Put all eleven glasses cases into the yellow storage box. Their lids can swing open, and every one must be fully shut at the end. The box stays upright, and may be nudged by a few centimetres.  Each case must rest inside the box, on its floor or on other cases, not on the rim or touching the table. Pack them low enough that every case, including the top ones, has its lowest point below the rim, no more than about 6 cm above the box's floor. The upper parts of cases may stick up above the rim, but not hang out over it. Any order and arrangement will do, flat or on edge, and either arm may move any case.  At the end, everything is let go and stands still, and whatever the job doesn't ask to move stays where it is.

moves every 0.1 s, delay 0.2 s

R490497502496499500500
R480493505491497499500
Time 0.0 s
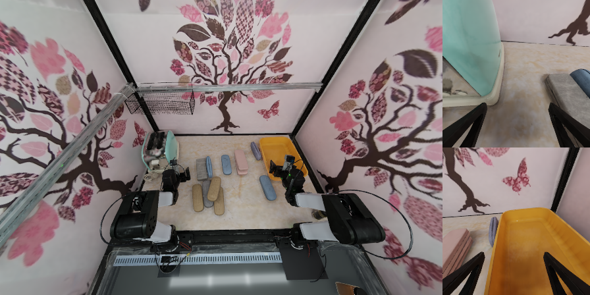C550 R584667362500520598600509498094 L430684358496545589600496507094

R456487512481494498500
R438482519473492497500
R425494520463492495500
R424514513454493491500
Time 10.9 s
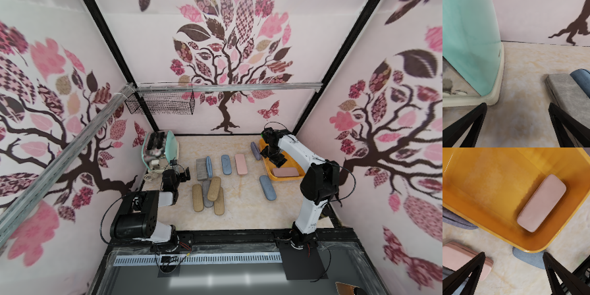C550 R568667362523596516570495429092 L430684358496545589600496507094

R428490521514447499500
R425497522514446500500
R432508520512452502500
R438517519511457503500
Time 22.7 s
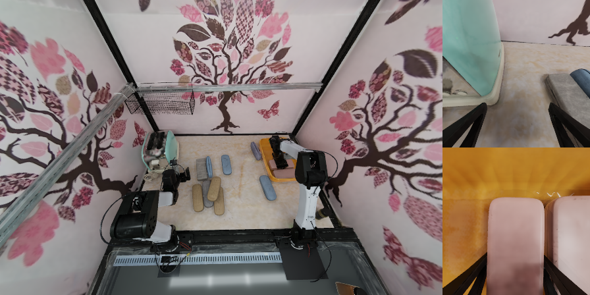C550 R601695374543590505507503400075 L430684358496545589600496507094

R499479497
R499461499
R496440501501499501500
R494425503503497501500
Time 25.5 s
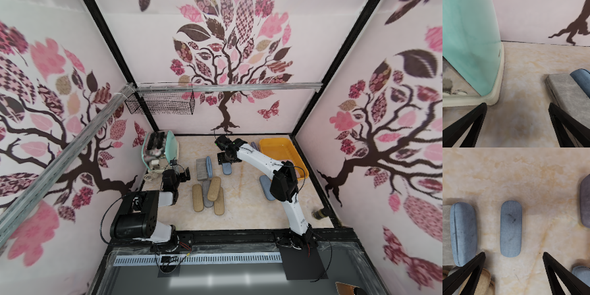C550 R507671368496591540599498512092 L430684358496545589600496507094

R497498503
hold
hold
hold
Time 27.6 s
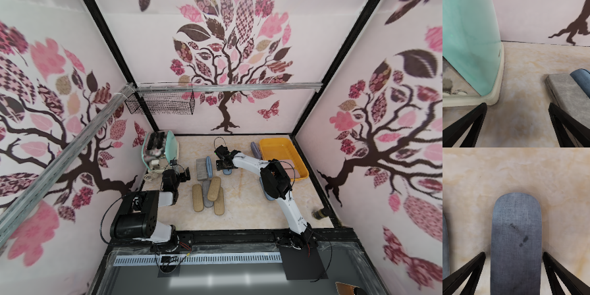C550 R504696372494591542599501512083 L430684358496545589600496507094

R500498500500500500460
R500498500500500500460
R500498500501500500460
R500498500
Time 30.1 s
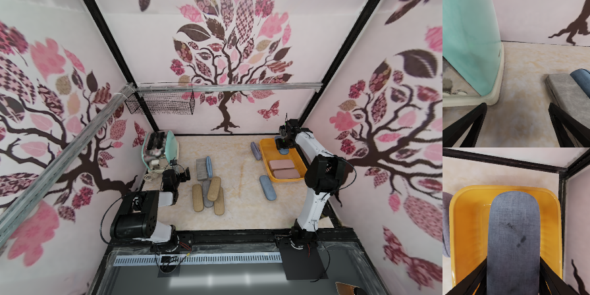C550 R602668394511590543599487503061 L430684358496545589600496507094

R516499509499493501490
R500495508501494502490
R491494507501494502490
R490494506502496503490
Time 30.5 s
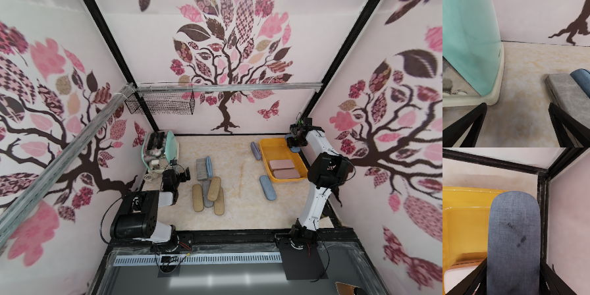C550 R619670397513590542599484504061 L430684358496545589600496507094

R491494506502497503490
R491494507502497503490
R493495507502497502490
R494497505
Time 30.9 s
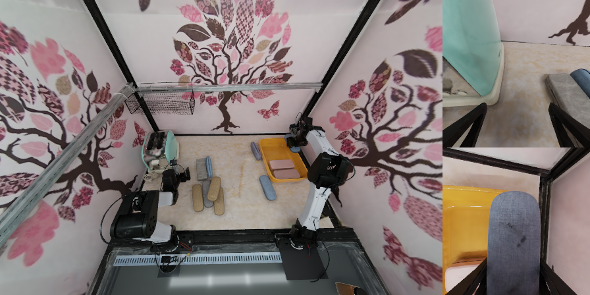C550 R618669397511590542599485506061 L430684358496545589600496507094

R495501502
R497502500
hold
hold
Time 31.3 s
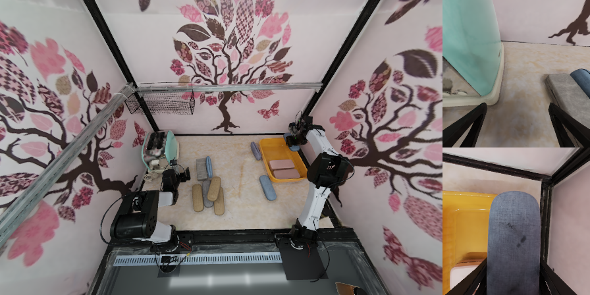C550 R617668399509590544599486508061 L430684358496545589600496507094

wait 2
R500509504
R500518508499500499490
R500539508
R500556508
R501553505
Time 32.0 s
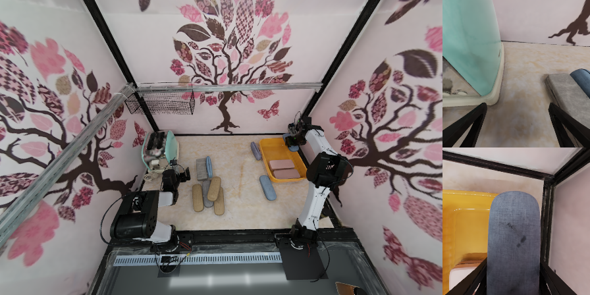C550 R616671400508590543599487509061 L430684358496545589600496507094

R502543505
R503526507504500499490
R503515508505500498490
R503514505504500499490
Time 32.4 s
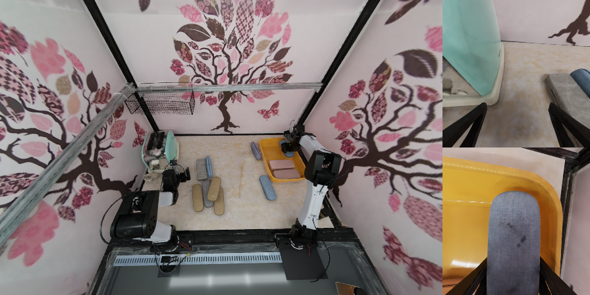C550 R615687399507592539599488510061 L430684358496545589600496507094

R502516502
R502520497
R502523494
R502520493
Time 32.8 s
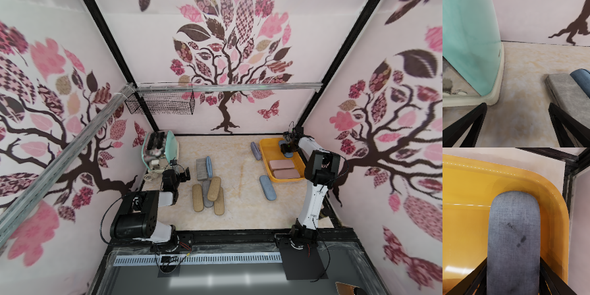C550 R616690401508590542599487510061 L430684358496545589600496507094

R503515494
R503508498502500499514
R503504499502500499508
R503503497500501500507
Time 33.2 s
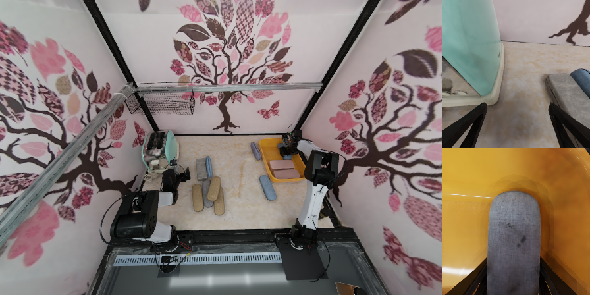C550 R615695399508590542599487510061 L430684358496545589600496507094

R504503496
R503503495
R502503496
R501502496
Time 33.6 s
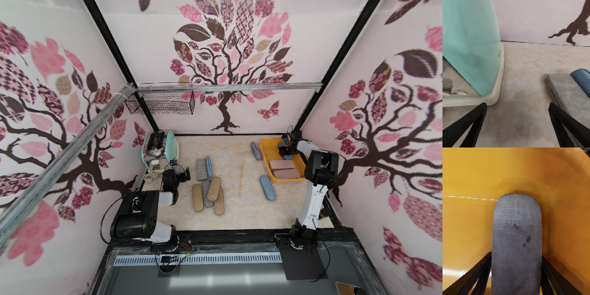C550 R615695400508590543599486510069 L430684358496545589600496507094

R501499496
R501496496
R501478496
R501459496
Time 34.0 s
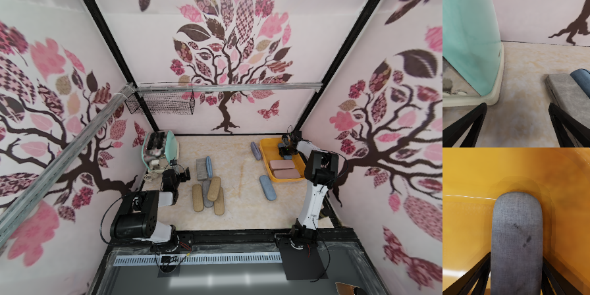C550 R615696400508590543599486510069 L430684358496545589600496507094

R501432497
R502407500
R493403495
R483414483
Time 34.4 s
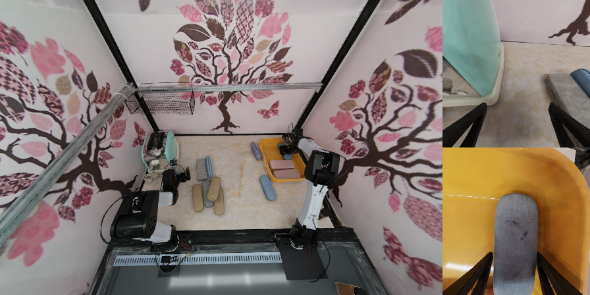C550 R615689399508591541599487511069 L430684358496545589600496507094

R459448463496503503500
R439475454493505505500
R423491448493506506525
R419496448494508506525
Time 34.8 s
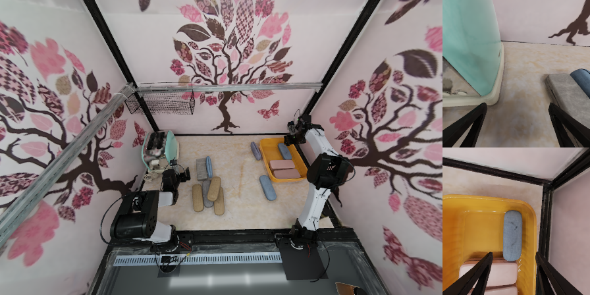C550 R610664397508589545599486509069 L430684358496545589600496507094

R423493450497510505513
R428490453499512505500
R430489454500513505500
R430490454500514506500
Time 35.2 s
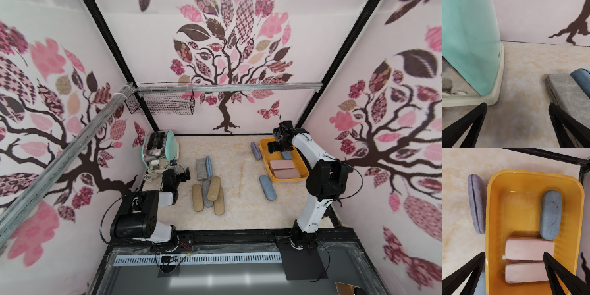C550 R582665380503593537599493510092 L430684358496545589600496507094

R430492453499514506500
R431493452498515506500
R432494452497515505500
R433494451497515505500
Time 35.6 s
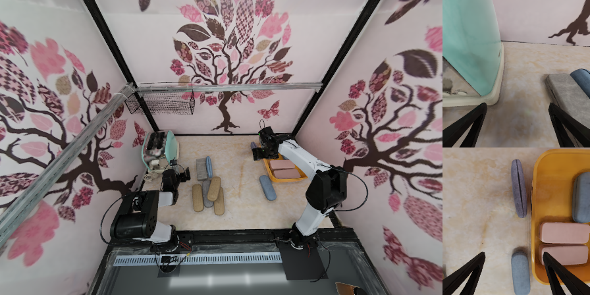C550 R552664364499594535600499504092 L430684358496545589600496507094

R434493451498515505500
R433492454498515505500
R431492458499515505500
R431496459498516504500
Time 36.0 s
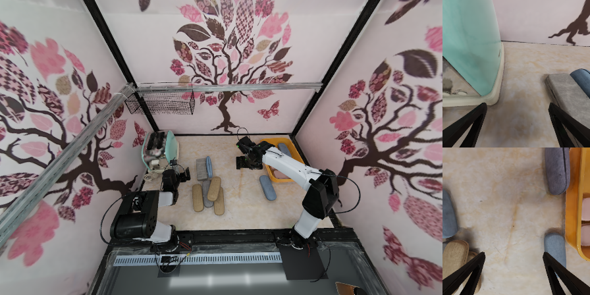C550 R530664349496595532600504499092 L430684358496545589600496507094

R432500457497515503500
R433500456497515502500
R440498460497514502500
R447498464498514501500
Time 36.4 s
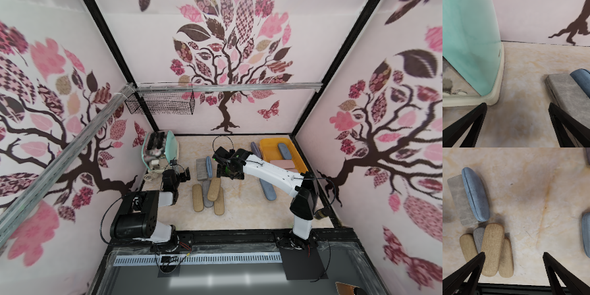C550 R499662333491595530599512492092 L430684358496545589600496507094

R470500476498512499500
R488501486499510497500
R504502494499508495500
R508500500500506495500
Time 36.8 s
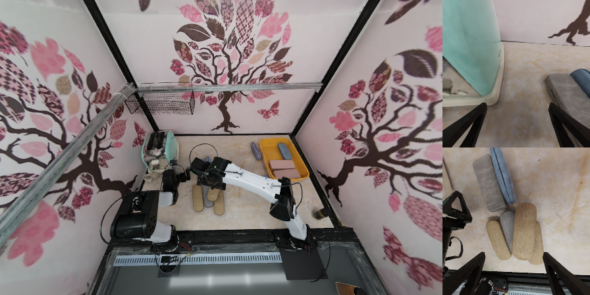C550 R481662322488595529597517485092 L430684358496545589600496507094

R508501502501504495500
R507501502502503496500
R506502503502503496500
R506502503502502496500
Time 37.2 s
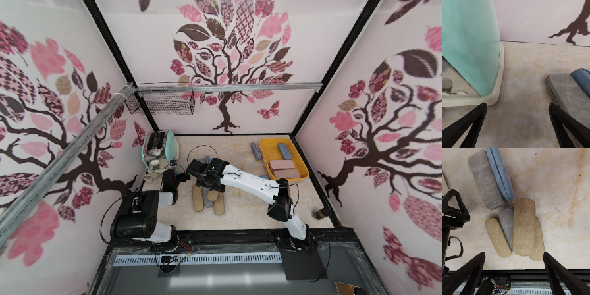C550 R482662322489595528597516482092 L430684358496545589600496507094

R505502502501502496500
R503501502
R502500501
hold
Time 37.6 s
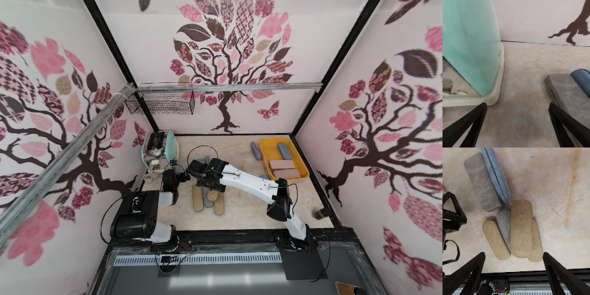C550 R483662323493595529597513480092 L430684358496545589600496507094

hold
hold
hold
R504519506504499495500
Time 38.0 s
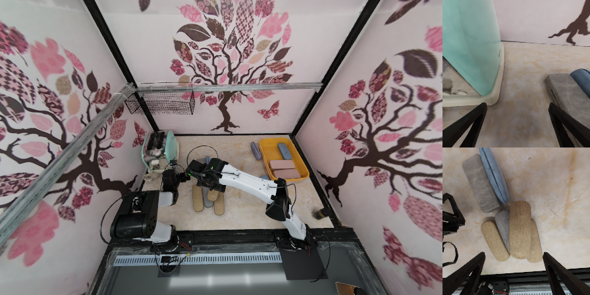C550 R484662323494595530597512479092 L430684358496545589600496507094

R508539512508499489500
R509560513508499487500
R505567514508499490500
R499558511507498495500
R494544508505498500500
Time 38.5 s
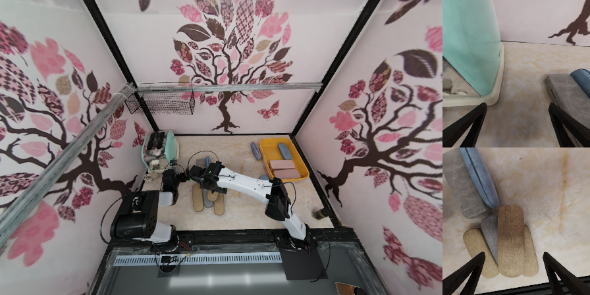C550 R488674325505594533598502479092 L430684358496545589600496507094

R491522506504497503500
R491509505503497503500
R493504503502497502500
R497504501
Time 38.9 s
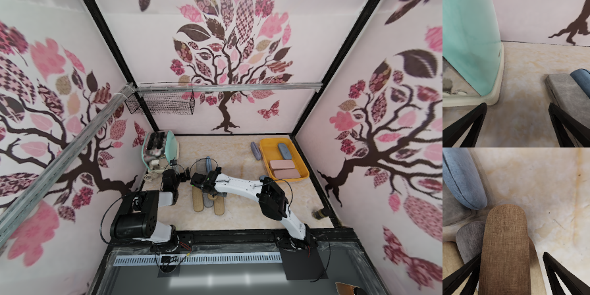C550 R488687327508593537598500479092 L430684358496545589600496507094

R499504500
R500505500
R500504499
R500502499
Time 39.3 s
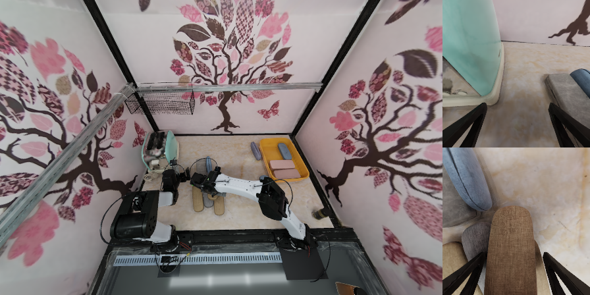C550 R487687327506592538598502480092 L430684358496545589600496507094

R500501499500500500460
R500501499500500500460
R501501498500500499460
R502501498500500499460
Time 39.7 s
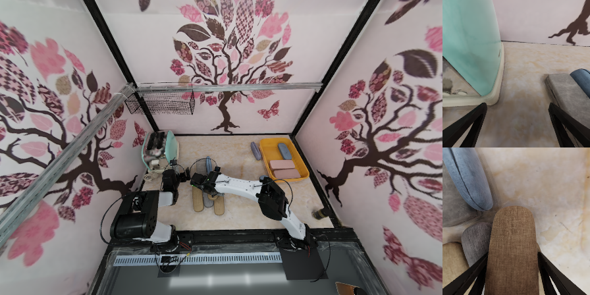C550 R487688328506592539598502481060 L430684358496545589600496507094

R502501498499500499460
R502501498499500499460
R502501498
R502501498
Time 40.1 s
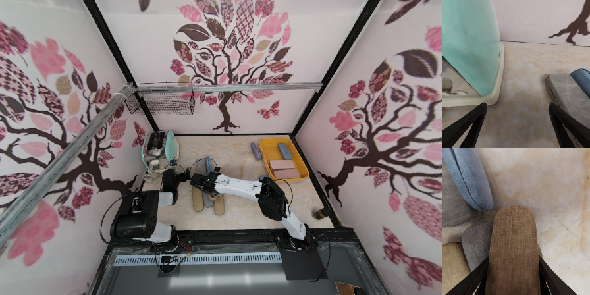C550 R487688328506592539598502481060 L430684358496545589600496507094

R502491498
R502482498
R504459500
R502437503
R514435517502499504490
R533446527503497503490
R559467540503496501490
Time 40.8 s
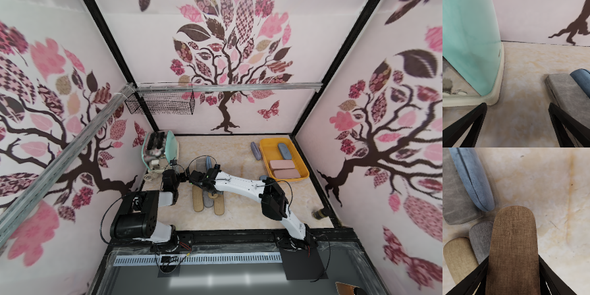C550 R487676328506592539598502482060 L430684358496545589600496507094

R570475554505495504490
R568478562507493508490
R559478565509490511490
R552478567511488512490
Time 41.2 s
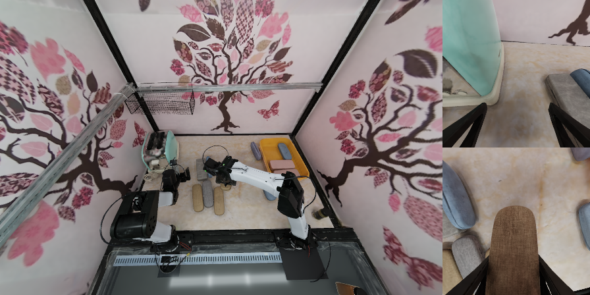C550 R513673339512593536598494483060 L430684358496545589600496507094

R549478567512487512490
R551478567513486512490
R552477568513486511490
R553475569514486511490
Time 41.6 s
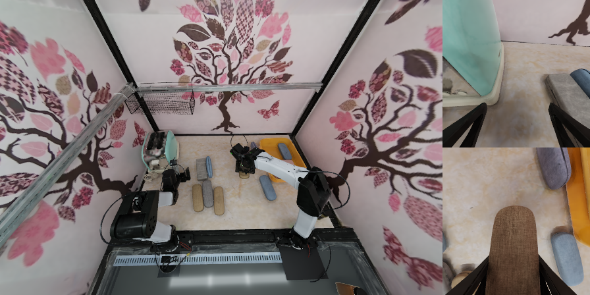C550 R536673356505592538599500487060 L430684358496545589600496507094

R553474570515485510490
R554475569515485509490
R554476570514485509490
R553477573514485508490
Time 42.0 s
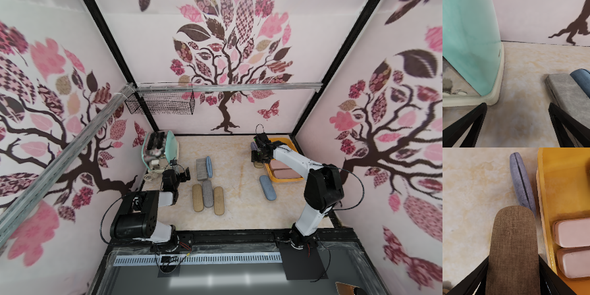C550 R560673373497591541600507493060 L430684358496545589600496507094

R552477572515485508490
R539477558514487506490
R526478545513488505490
R508479529510490504490
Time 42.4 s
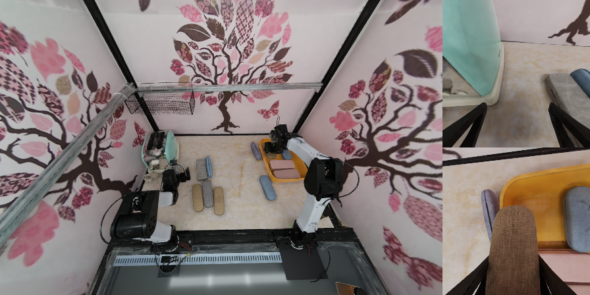C550 R581672391489588545599512500060 L430684358496545589600496507094

R497479520509492504490
R495480515508495503490
R496481514508497503490
R497480515508497503490
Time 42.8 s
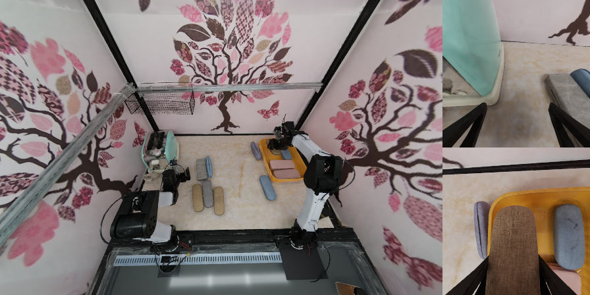C550 R584672394485588546599514506060 L430684358496545589600496507094

R497480515509498503490
R498482514508498503490
R498488510506499502490
R499491508504499501490
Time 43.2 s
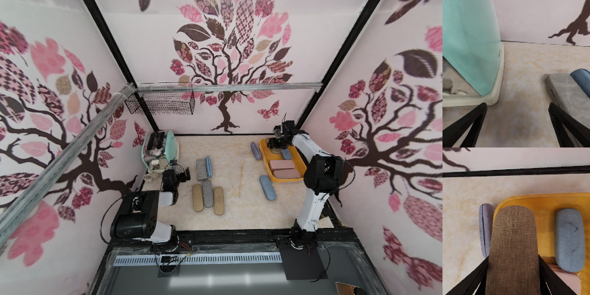C550 R583670396483586548599515508060 L430684358496545589600496507094

R501494506503500500490
R501497504
R502501501
R502502499
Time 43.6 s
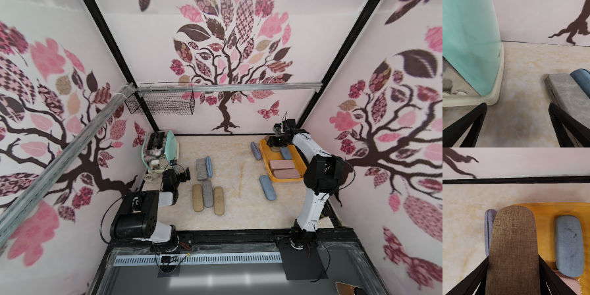C550 R582667398481584551598516510060 L430684358496545589600496507094

R502502499
R501502499
R501502499
R501502499
R502502499
R501502499
R501502499
R501502499
R501512505
R501521510
R501541511
R500554510
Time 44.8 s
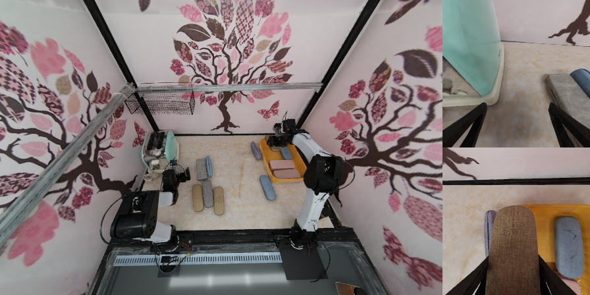C550 R582669399481584551598516510060 L430684358496545589600496507094

R500550506
R500540505
R500523506504499500490
R500513507505499500490
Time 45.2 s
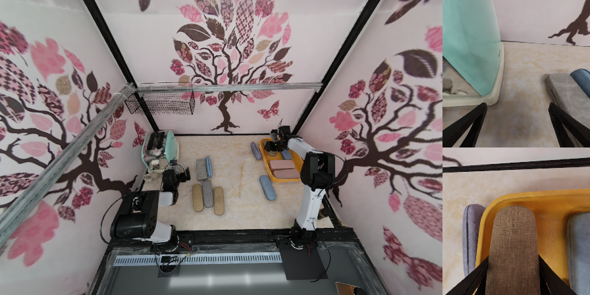C550 R582686400481586548598516509060 L430684358496545589600496507094

R500511505504499500490
R500514502
R500519496
R500522492
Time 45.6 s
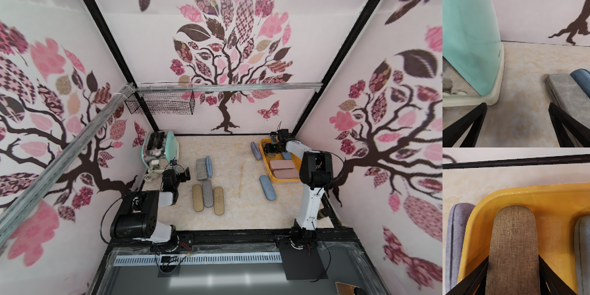C550 R582688402481584552598516510060 L430684358496545589600496507094

R500520492
R500514494
R500509496500500500514
R499507496499500500508
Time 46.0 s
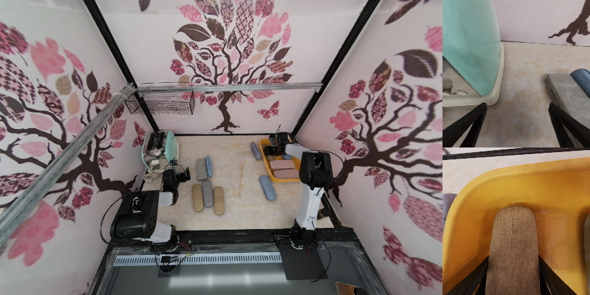C550 R583693400481583552598515510060 L430684358496545589600496507094

R499505497499500500507
R499505496
R498505496
R498506496
